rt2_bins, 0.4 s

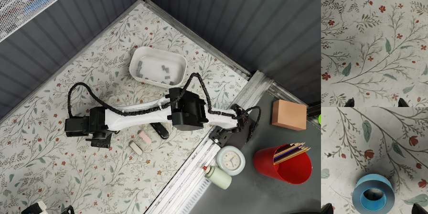R 374 66 41, 19 13 -97, 56 -83 0, 77. L 255 329 129, 49 -11 -87, -21 -98 0, 47. Camera 139 -8 760, 18 -21 -96, -76 -65 0

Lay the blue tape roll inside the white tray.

0 128 128 119 128 128 128 46 128 128 128 128 128 128 126
